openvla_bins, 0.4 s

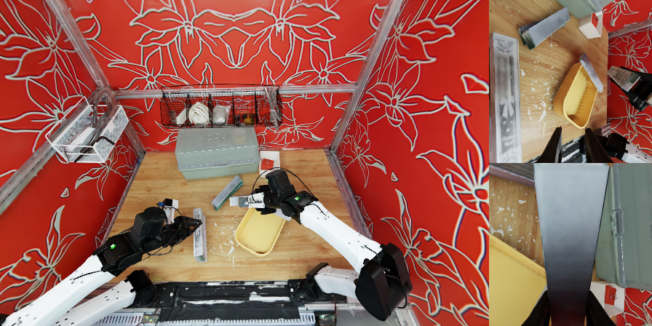R 38 139 776, -53 11 84, -6 -99 9, 32. L -168 216 697, 63 -3 78, 62 -58 -52, 21. Camera 859, -3 -67 -74

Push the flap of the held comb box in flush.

110 115 128 167 87 113 72 136 118 124 130 167 102 42
